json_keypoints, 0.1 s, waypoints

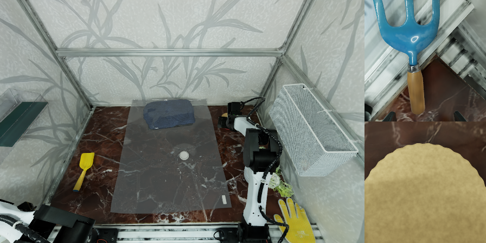R 560 -342 27, 55 -13 -82, -23 -97 0, 94. L 45 490 101, 7 20 -98, 71 68 19, 51. Camera -51 -59 800, 64 0 -77, 0 -100 0
{"right": {"points": [493.9, -326.1, 125.4, 573.4, -286.5, 26.7, 547.1, -397.5, 26.8]}, "left": {"points": [36.3, 466.5, 218.1, 70.3, 514.4, 107.5, 19.6, 466.0, 94.0]}}

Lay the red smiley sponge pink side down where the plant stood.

{"right": {"points": [490.5, -324.8, 120.8, 569.8, -284.9, 21.8, 542.6, -396.4, 21.5]}, "left": {"points": [34.0, 464.5, 214.3, 63.2, 506.6, 100.3, 13.6, 457.7, 91.2]}}
